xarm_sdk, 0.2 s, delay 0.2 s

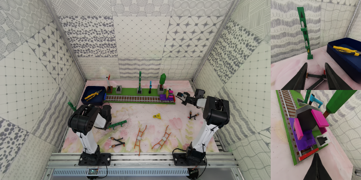R 469 -325 72, 66 60 -46, 75 -42 52, 0. L 306 404 87, 40 91 -14, 91 -41 -4, 46. Camera -135 44 878, 64 0 -76, 0 -100 0
right.set_servo_cartesian([468.7, -325.0, 71.8, 131.9, -46.2, 99.5])
right.set_gripper_position(0)
left.set_servo_cartesian([306.3, 404.3, 86.8, -165.2, -81.5, 51.2])
left.set_gripper_position(422)

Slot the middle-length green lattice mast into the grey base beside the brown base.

right.set_servo_cartesian([468.7, -325.0, 71.6, 131.8, -46.2, 99.5])
left.set_servo_cartesian([296.6, 439.4, 78.7, -176.7, -82.6, 68.5])
